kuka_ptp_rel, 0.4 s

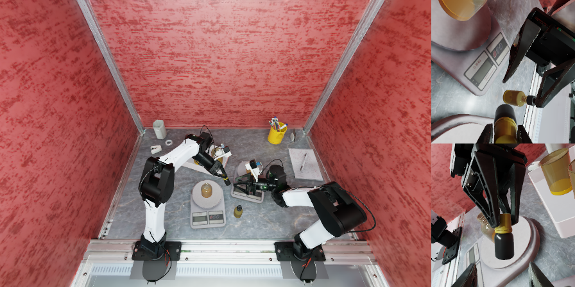R joints 23 91 25 49 -56 19, 261 -46 129, 18 97 -18, 82 -25 -52, 47. L joints -25 116 95 -68 53 27, 290 16 141, -33 -72 -60, -65 -29 70, 21. Camera -129 55 872, 65 0 -76, 0 -100 0

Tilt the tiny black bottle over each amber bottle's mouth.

R: PTP_REL {A1 0.02, A2 -0.04, A3 0.03, A4 0.06, A5 0.10, A6 0.03}
R: GRIP(46.4)
L: PTP_REL {A1 0.03, A2 0.25, A3 0.49, A4 -0.55, A5 -0.15, A6 0.10}
L: GRIP(7.3)
